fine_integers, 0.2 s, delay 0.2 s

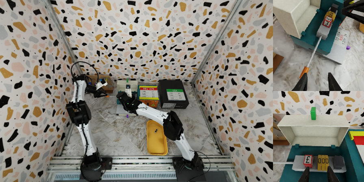R 449 105 184, 90 2 -44, 1 -100 -3, 30. L 462 292 178, 18 -73 -66, -92 -36 16, 35. Camera -100 59 905, 63 -2 -78, -1 -100 2
44948,10521,18421,-26454,69,-16420,3043,46214,29244,17796,20550,-12890,7900,3473

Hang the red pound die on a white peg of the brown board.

46044,13315,17697,-26482,248,-17079,3012,45783,28807,19216,21175,-10864,7459,3600
